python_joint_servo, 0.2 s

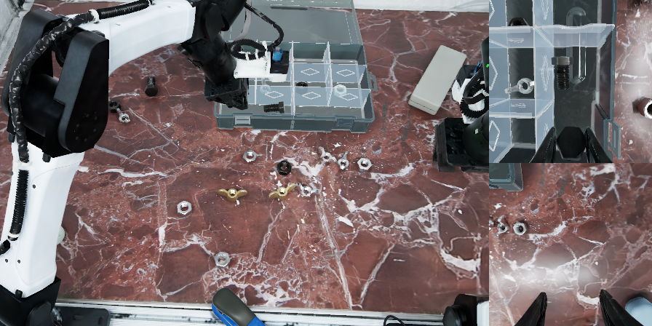R joints 1 69 56 -61 1 1, 247 -303 141, 28 -1 -96, 0 -100 1, 49. L joints -27 131 108 -52 17 59, 421 26 57, 8 -38 -92, -100 -3 -7, 27. Camera -124 -5 708, 53 3 -85, 5 -100 0
right.servo_j([0.026, 1.205, 0.982, -1.058, 0.013, 0.015])
right.gripper.move(0.049)
left.servo_j([-0.476, 2.281, 1.885, -0.904, 0.299, 1.033])
left.gripper.move(0.027)

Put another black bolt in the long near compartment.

right.gripper.move(0.050)
left.servo_j([-0.475, 2.282, 1.894, -0.902, 0.305, 1.034])
left.gripper.move(0.015)
